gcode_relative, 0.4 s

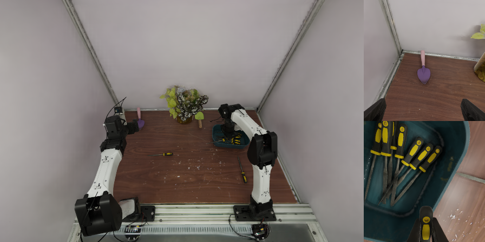R 393 -236 112, -2 -18 -98, -95 -29 8, 14. L 400 365 275, 89 13 -44, 14 -99 0, 93. Camera -126 50 897, 65 1 -76, 0 -100 -2

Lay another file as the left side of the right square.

T1 G91 G1 X-24.8 Y36.9 Z-2.9 A0.5 B0.2 C16.1 S0.0
